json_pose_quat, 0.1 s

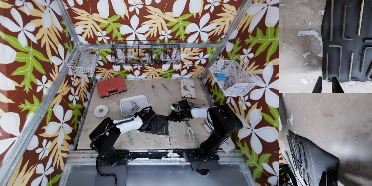R 274 -121 16, 12 68 -72, -12 -71 -69, 0. L 202 80 43, 22 -6 -97, -17 -99 2, 16. Camera -118 114 892, 61 -1 -79, -5 -100 -2
{"right": {"position": [0.274, -0.121, 0.016], "rotation": [0.371, -0.925, 0.077, -0.036], "gripper": 0.000}, "left": {"position": [0.202, 0.080, 0.043], "rotation": [0.022, 0.990, -0.083, 0.112], "gripper": 0.016}}

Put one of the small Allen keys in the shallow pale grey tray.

{"right": {"position": [0.268, -0.129, -0.005], "rotation": [0.338, -0.937, 0.084, -0.021]}, "left": {"position": [0.201, 0.079, 0.029], "rotation": [0.009, 0.991, -0.085, 0.099]}}
